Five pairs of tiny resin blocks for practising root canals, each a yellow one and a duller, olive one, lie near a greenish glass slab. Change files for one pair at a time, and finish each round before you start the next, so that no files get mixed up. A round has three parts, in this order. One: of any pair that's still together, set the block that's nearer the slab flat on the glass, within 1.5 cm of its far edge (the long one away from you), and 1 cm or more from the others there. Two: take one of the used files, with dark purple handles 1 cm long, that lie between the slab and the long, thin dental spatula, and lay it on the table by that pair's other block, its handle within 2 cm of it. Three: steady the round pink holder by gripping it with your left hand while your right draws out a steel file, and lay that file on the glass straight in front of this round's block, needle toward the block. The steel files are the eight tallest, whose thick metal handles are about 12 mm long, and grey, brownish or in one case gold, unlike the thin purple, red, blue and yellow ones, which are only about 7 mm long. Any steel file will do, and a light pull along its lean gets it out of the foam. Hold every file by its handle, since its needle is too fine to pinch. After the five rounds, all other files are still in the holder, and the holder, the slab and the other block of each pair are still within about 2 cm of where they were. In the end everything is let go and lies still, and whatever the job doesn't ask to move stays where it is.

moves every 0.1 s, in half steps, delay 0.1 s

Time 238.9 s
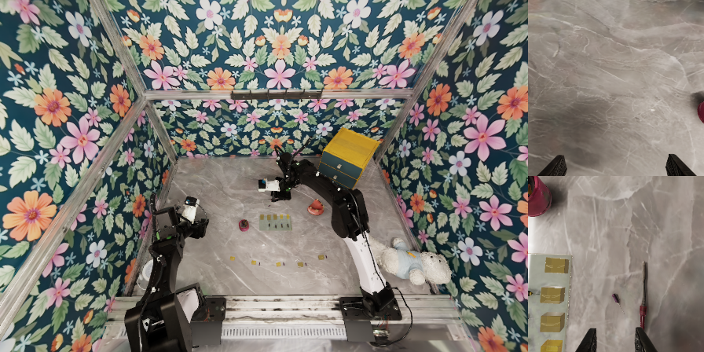C551 R508708385449586500492495600027 L435697355520566573597499474070

R499554503488480516500
R502544508490486514500
R494536500493488511500
R482534491492490509500
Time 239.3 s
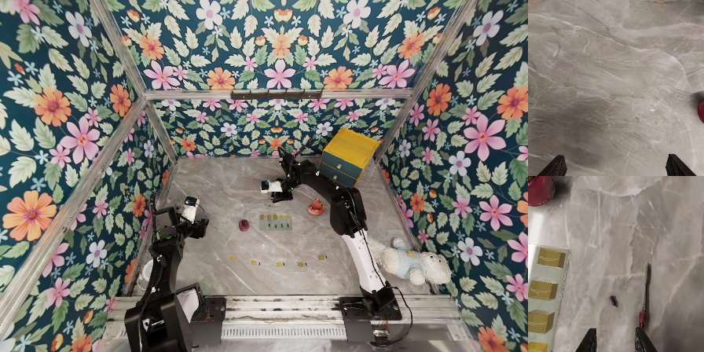C551 R510713387445584496487496599027 L435697355520566573597499474070

R476540485491492505500
R476546485491492505500
R478552484490494503500
R477552482490494503500
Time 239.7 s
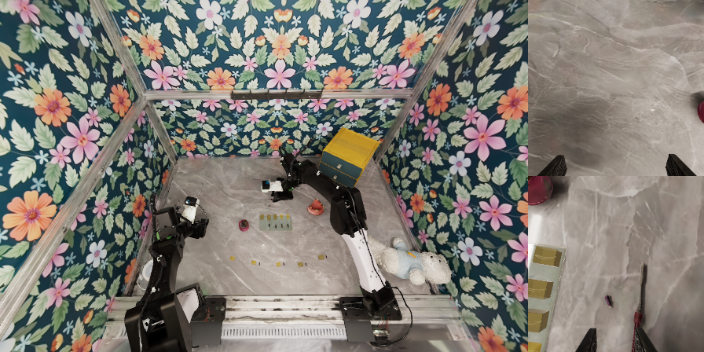C551 R510713388444582496486495599027 L435697355520566573597499474070

R479550479488494502500
R480546477488494502500
R483544478488494502500
R483540480488494502500
